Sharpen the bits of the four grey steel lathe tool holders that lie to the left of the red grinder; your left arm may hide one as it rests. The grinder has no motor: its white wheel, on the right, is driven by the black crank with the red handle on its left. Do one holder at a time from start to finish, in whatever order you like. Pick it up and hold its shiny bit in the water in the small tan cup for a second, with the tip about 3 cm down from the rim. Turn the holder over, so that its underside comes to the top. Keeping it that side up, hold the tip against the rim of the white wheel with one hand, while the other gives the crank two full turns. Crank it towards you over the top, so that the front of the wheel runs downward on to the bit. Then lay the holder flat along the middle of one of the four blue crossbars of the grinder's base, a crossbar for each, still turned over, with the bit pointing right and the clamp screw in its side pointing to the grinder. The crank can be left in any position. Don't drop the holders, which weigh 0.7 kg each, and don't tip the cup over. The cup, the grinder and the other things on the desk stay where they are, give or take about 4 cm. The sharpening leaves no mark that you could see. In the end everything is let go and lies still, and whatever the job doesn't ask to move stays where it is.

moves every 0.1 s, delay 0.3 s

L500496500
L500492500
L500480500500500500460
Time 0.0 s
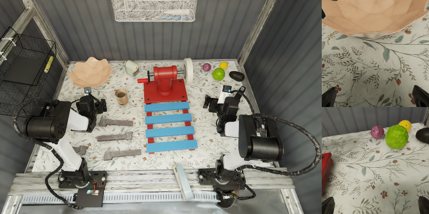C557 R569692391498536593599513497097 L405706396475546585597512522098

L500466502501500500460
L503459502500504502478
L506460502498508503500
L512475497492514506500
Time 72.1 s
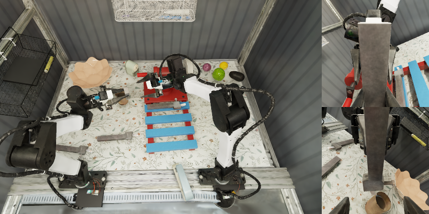C557 R474661378403518482474444579062 L464654369596495528526555421024

R486502499 L500498499
R486503499 L500498499
R486503497 L500498500
R490503499 L500498500
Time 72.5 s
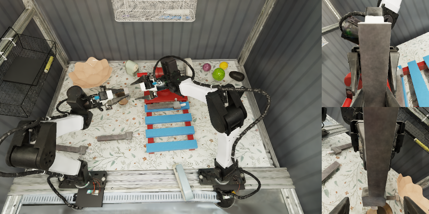C557 R468660375404518480473444578062 L464654369596495528526555421024

R492502500499501500500 L500498500
R493502501 L500498500
R492501500 L500498500
R491499500
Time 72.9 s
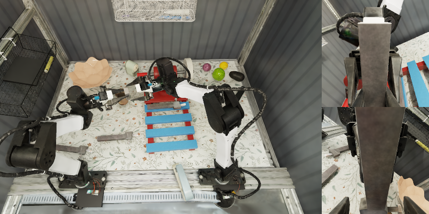C557 R464661374404517480474445579062 L464654369596495527525555421024

R493498500
R496498502
R498499503
R499499503
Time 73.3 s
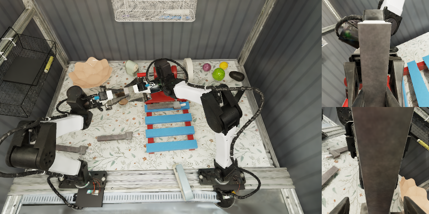C557 R461662373404517479473446580062 L464654369596495527525555421024

R499499503501501500460
R499499502501500501460
R500499502500500501460
R500500501500500500476
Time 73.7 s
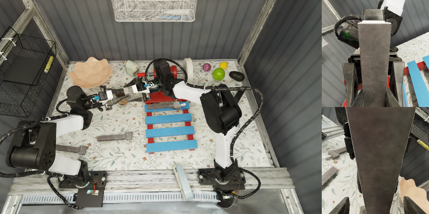C557 R461662373404517480474446580053 L464654369596495527525555421024

R500500501500500500476
R500500501500500500476
hold
hold
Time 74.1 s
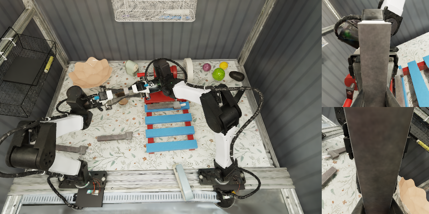C557 R461661373404517480474445580025 L464654369596495528526556421024

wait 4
L500499500500500500540
L500499500500500500540
L500502500499500500534
R501485497504498504490 L500518503490500501500
R501472494507497507490 L500527505486500501500
R501471494507496508490 L500527505485500501500
R502472494507496508490 L500525503486500501500
